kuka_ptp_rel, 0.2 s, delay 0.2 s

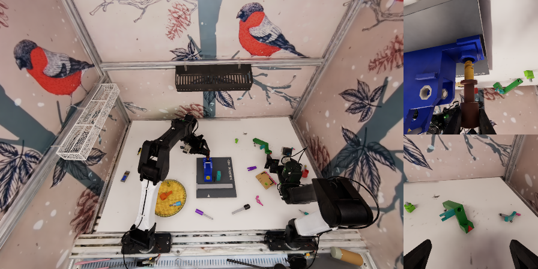R joints 0 87 13 58 7 2, 362 -327 106, 95 -13 -29, -14 -99 0, 89. L joints -20 132 111 -62 43 -97, 402 36 101, -16 -68 -72, 97 -26 3, 20. Camera -119 63 883, 64 0 -77, -2 -100 -1

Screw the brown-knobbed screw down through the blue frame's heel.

L: PTP_REL {A1 0.00, A2 0.15, A3 -0.55, A4 0.71, A5 0.00, A6 0.00}
L: GRIP(15.7)
